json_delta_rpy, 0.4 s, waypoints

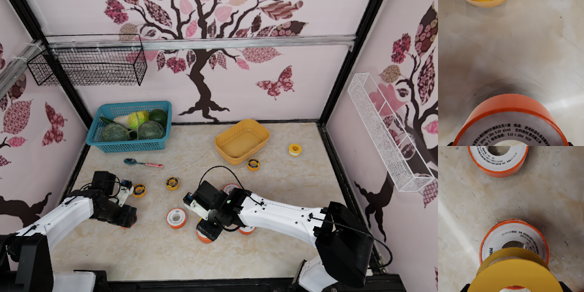R 186 -22 105, 20 31 -93, 83 -55 -1, 57. L 241 282 48, 21 -9 -97, -26 -97 3, 67. Camera -131 -61 875, 64 0 -76, -2 -100 -2

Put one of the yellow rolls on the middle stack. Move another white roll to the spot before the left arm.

{"right": {"position": {"x": 2.1, "y": -0.3, "z": -4.4}, "rotation": {"roll": -0.2, "pitch": -0.7, "yaw": -0.7}, "grip": 0.53}, "left": {"position": {"x": 3.7, "y": 6.2, "z": 0.1}, "rotation": {"roll": 1.3, "pitch": -1.2, "yaw": -0.1}, "grip": 0.69}}
